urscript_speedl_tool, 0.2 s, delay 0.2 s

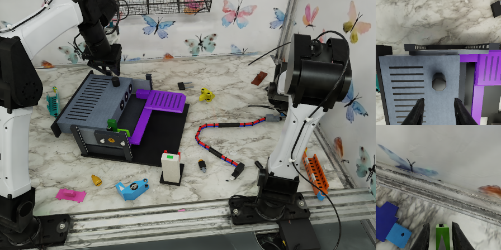R 377 638 651, 66 69 29, 40 0 -91, 31. L -246 495 709, 5 97 26, 99 0 -17, 41. Camera 685, -1 72 69, 100 1 0

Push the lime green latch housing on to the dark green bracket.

speedl(in_tool([0.001, 0.001, -0.002, 0.00, 0.00, 0.00]), a=5) # right
rq_move(173) # right
speedl(in_tool([0.000, 0.000, 0.000, 0.00, 0.00, 0.00]), a=5) # left
rq_move(148) # left
